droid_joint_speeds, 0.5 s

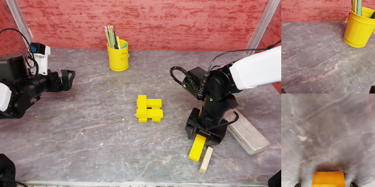R joints 34 89 43 -43 -1 63, 191 -179 15, 0 1 -100, -49 -87 -1, 49. L joints 5 87 19 50 17 -2, 380 285 117, 93 -22 -30, -20 -97 11, 90. Camera -123 14 495, 73 -1 -68, 0 -100 2

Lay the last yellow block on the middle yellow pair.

[0.00, 0.00, -0.01, 0.02, 0.00, 0.00, 0.76, 0.00, 0.00, 0.00, 0.00, 0.00, 0.00, 0.00]
